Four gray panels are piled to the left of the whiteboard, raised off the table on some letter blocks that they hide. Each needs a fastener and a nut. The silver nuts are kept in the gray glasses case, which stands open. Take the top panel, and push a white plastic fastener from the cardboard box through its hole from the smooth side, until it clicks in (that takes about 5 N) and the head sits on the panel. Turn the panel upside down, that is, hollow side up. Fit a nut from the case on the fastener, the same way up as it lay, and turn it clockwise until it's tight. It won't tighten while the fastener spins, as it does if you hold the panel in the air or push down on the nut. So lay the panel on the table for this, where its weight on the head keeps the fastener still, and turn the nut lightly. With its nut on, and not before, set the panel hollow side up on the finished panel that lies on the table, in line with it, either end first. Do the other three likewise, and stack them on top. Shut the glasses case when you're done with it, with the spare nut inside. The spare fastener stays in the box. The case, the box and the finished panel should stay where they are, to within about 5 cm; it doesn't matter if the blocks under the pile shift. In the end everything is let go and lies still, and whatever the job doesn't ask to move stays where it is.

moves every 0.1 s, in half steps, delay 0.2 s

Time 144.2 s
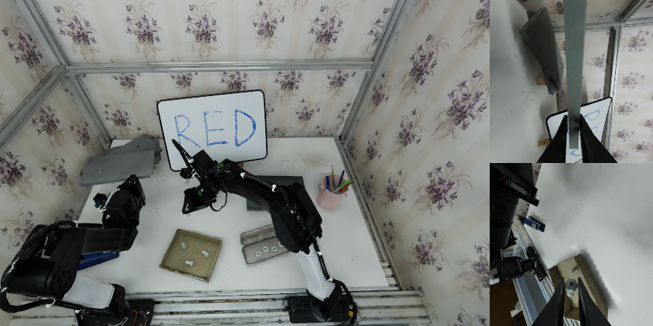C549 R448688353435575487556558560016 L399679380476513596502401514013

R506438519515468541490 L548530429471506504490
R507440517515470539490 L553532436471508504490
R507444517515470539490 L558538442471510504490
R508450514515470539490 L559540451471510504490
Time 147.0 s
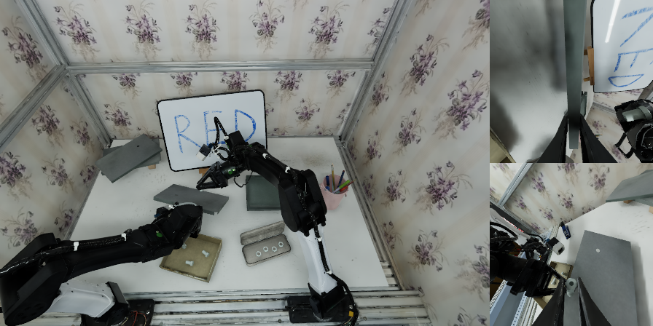C549 R457675369412534468490553584015 L459692358519556581514417554013

L501484506
L500484504
L500488504
L496494502
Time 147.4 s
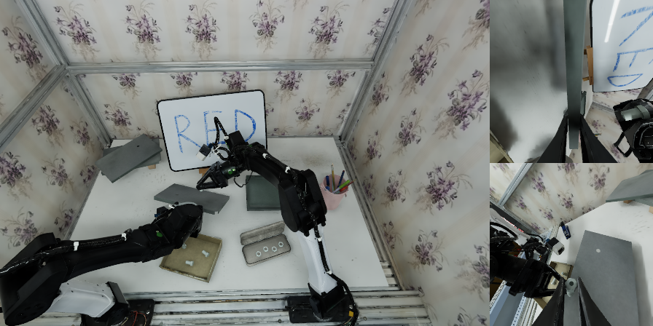C549 R457675369412534468490553584015 L460692358520555581514417554013

L494498501
L492498501
L492498501
L494500501
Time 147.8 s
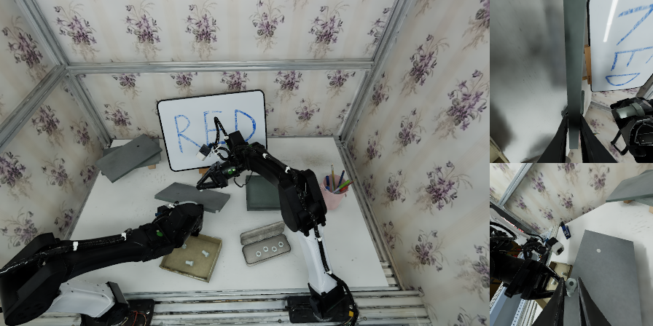C549 R457675369412534468490553584015 L460691358520555581513416553013

hold
hold
L500504500499500498490
L501506502
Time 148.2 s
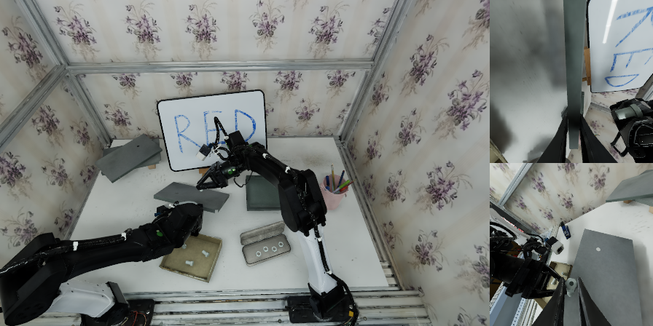C549 R457675369412534468490553584015 L460691359519554582513416553013

L503512501
L503518501
L504522500501500497490
L502528499
R483516522506504498490 L499532498
R468534542507508497490 L497534497
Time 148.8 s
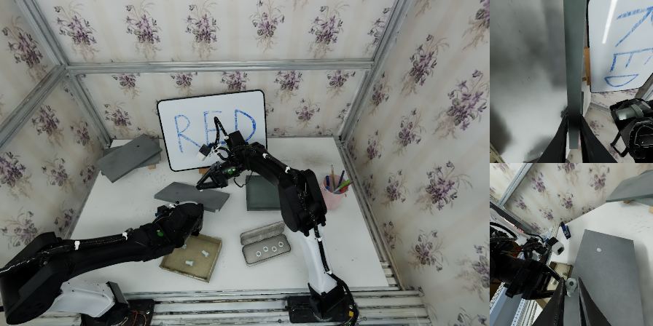C549 R457675369412534468490553584015 L460691359519554582513416552013

R456548560511512495490 L497532497
R463542546507512497490 L496528495
R457538538505510496490 L496528495
R454532530504510498490 L496530495
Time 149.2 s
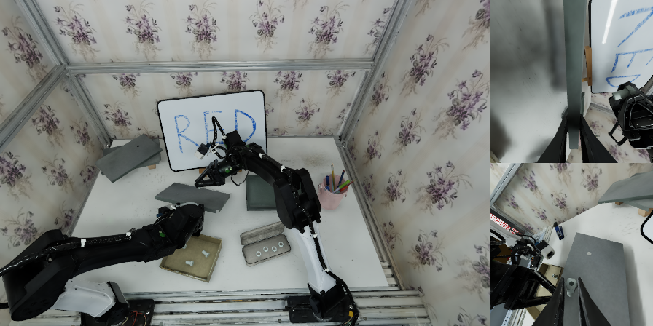C549 R454680375411537472493550586015 L461693359519553582512415552013

R452532531502510499490 L496532495
R458532524499508498490 L495530493
R463526516497506499490 L495530493
R469516509497504499490 L495528493
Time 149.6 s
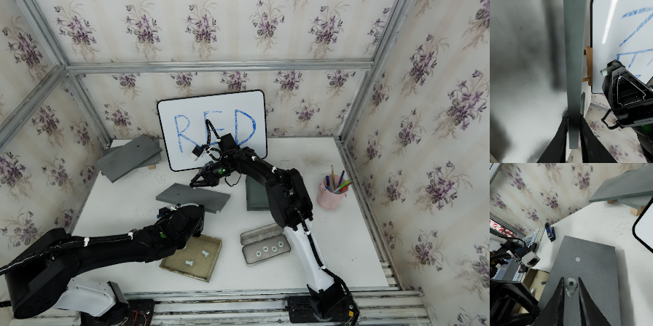C549 R449686379411538475497549587015 L461694360519553583512415552013

R474512500 L495530493
R475510498497502499490 L492530492
R479510496 L492528492
R480512498496502500490 L494528492496500502490
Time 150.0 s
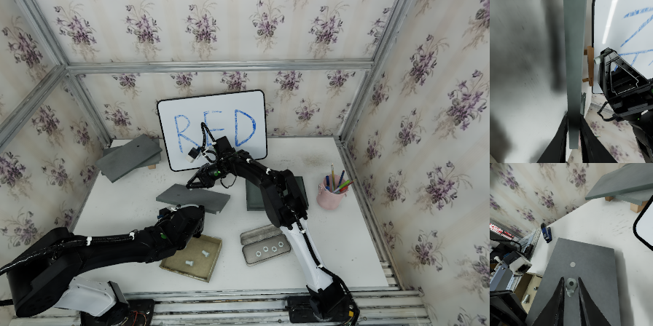C549 R444691380411539476499551586015 L461695360519553583512415552013

R480512498 L495528493
R480512498 L494528492
R484506498 L494526492
R487502499 L495524493
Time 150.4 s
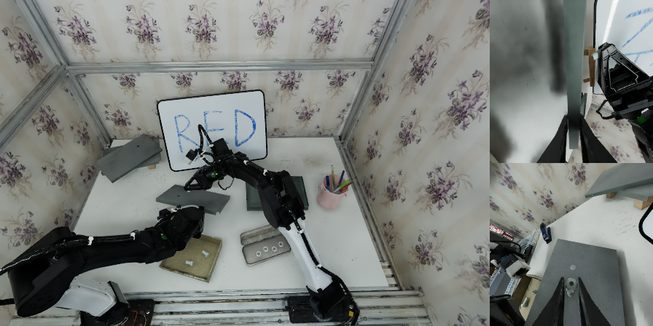C549 R442693380411539475500552585015 L460696359519553582512415552013

R492500501 L495524493
R494500502 L494524492
R494500501 L494524492
R494500501 L495520493
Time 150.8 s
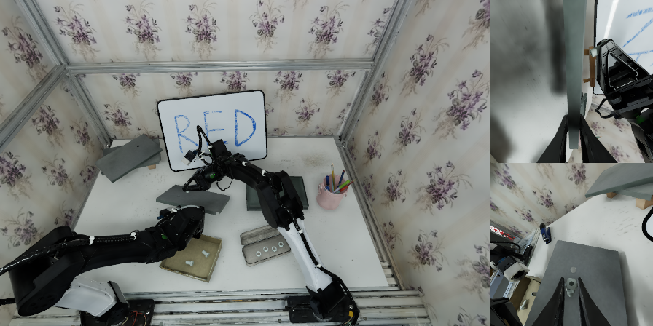C549 R441693379411539475500553585015 L460696359519553583512415552013

R494500501 L498512496
R496502500 L498508496
L498508496
L498508496
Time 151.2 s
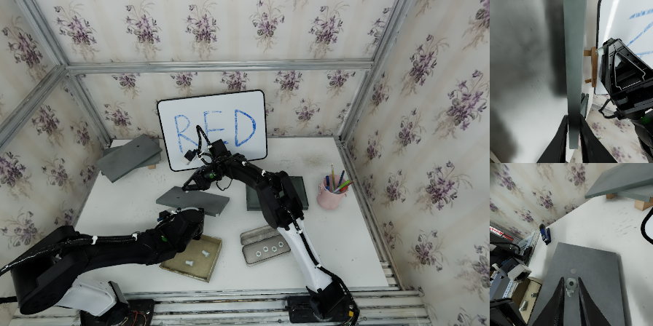C549 R440693380411539476500552585015 L460698359518553583512415552013

L498508496
L498508496
L498508496
L498508496
L498508496
L498508496
L500508496
L500506496
L500506496
L499506498
L499506498
L500506496
L500506496
L501506497
L499506498
L499506498
R484502498 L499502498
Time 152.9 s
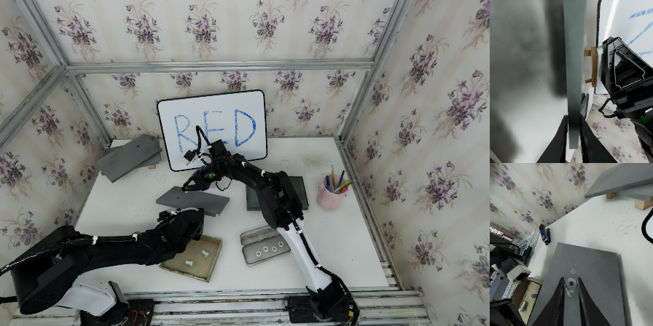C549 R440693380411539476500552585015 L460698359519553583512415552013

R472504497503502501490 L502500499
R465504495 L502498499500500500490
R466506493
R472506497
R478506501
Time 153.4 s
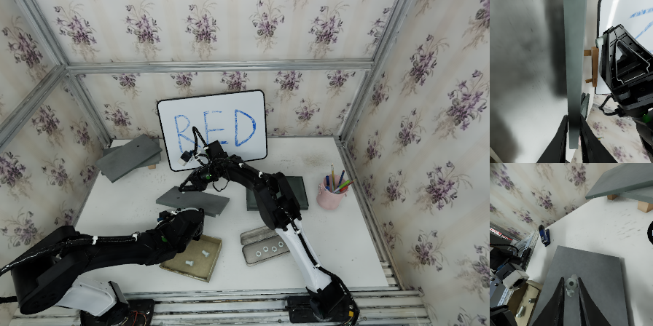C549 R436694379411539476500552586015 L460698359519553582513415552013

R481504502
R486500502
R489502500
R494504501501500502490
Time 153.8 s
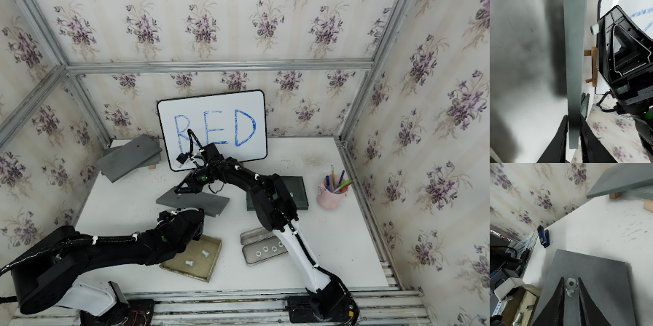C549 R433695378411539476500552585015 L460698359519553582513415552013

R496508502
R498512501500500500490
R497510499
R497504499
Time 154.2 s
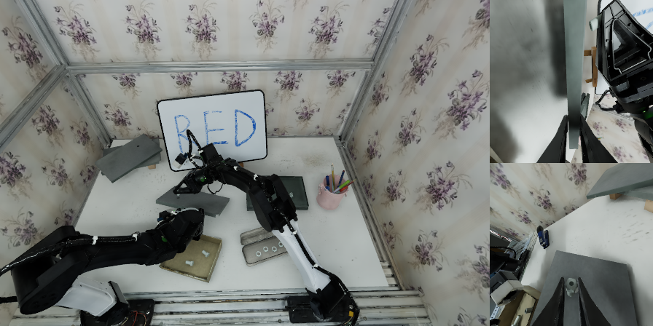C549 R432696378411539477500552585015 L460698359519553582513415552013

R498502501
hold
R497506499
R497510497
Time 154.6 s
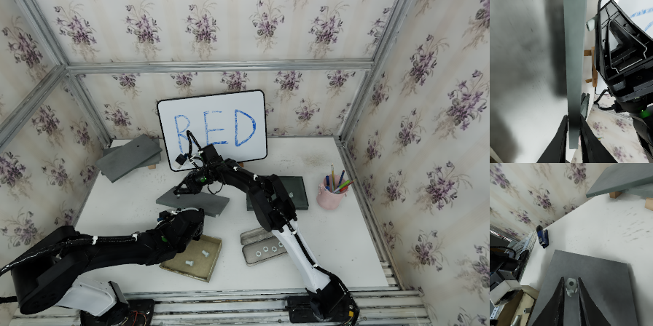C549 R432696378411539476500552585015 L460698359519553582513416552013

R497512497
R498516496
R501522497
R503524497
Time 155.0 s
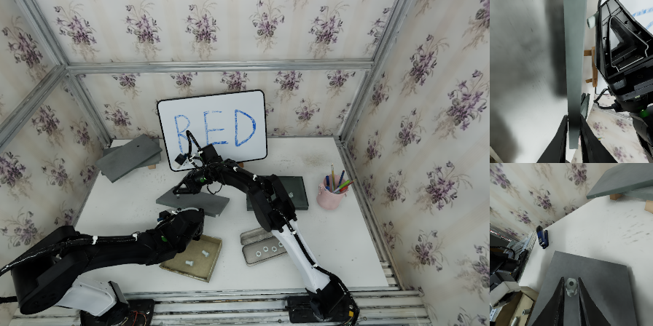C549 R431696378411538477500551586015 L460698359518554582513416552013

R502526495
R503526492
R502526490
R502526490
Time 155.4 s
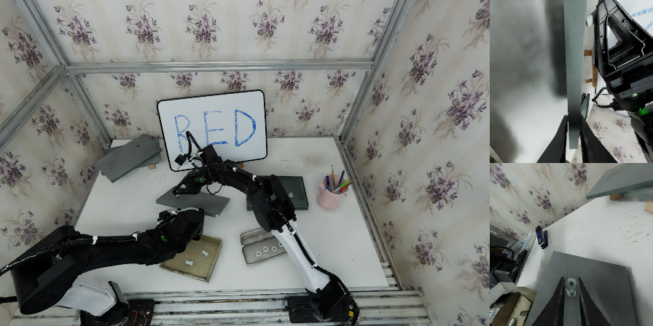C549 R431697378410538477499550586015 L460698359518554582513416552013

R501524491
R501524491
R503522492496506506490
R507520495495510513490
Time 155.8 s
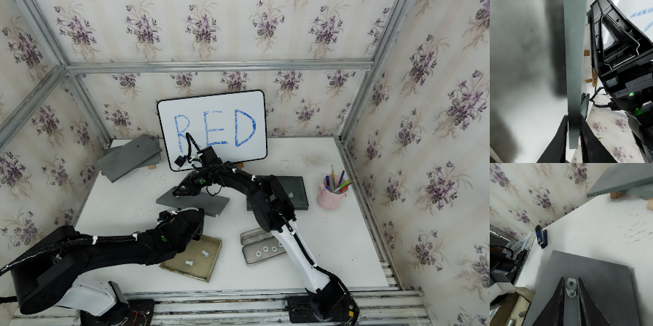C549 R431698378410538477499551586015 L460698359518554582513416552013

R509514496493514520490
R509512496493518520490
R510512498493518520490
R508510499492518521490
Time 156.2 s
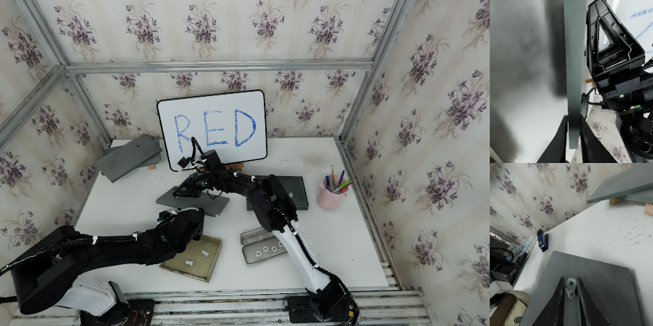C549 R431699377406529480497550587015 L460698359518554582513416552013

R507512497492514512490
R507514495491510504490
R505510496495504498490
R504506498
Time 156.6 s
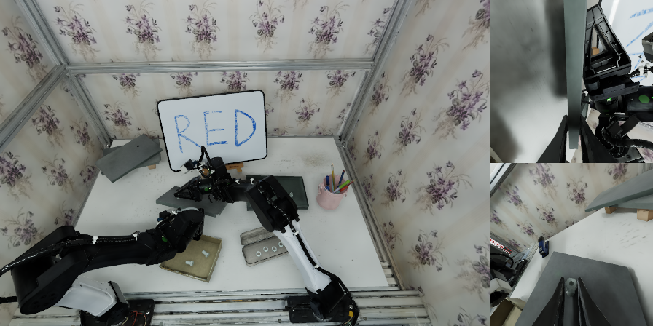C549 R432699377403519486497551586015 L460698359518554582513416552013

R504506498
R504506498
R504506498
R504506498
R504506498
R503504497
